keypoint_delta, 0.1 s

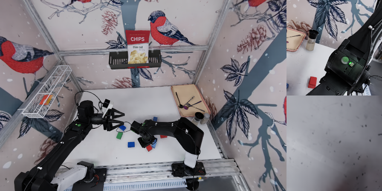R 11 849 292, 1 100 -1, 86 0 52, 31. L -124 560 325, 99 10 6, 9 -33 -94, 67. Camera 871, -1 75 66, 100 2 0

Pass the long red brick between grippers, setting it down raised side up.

R501463502503499506484501494 L503496498498496489502503497
